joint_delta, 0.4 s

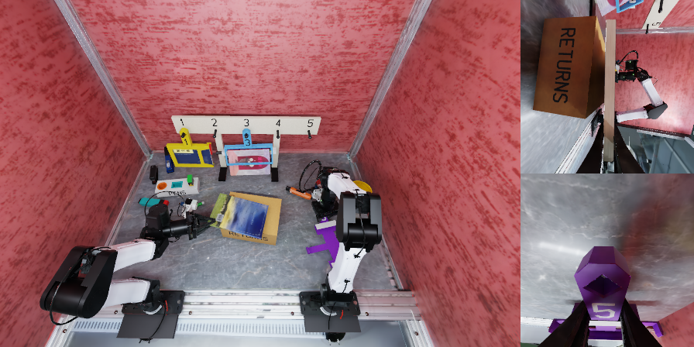R joints -3 109 76 -64 2 -17, 309 -330 50, -14 -4 -99, 24 -97 1, 34. L joints -8 76 15 39 62 -72, 245 118 140, 30 -93 -18, 7 -17 98, 11. Camera -125 -63 881, 63 0 -77, 1 -100 0

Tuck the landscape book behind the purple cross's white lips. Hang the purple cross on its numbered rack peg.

R500504516472500505466 L502496506505505496489
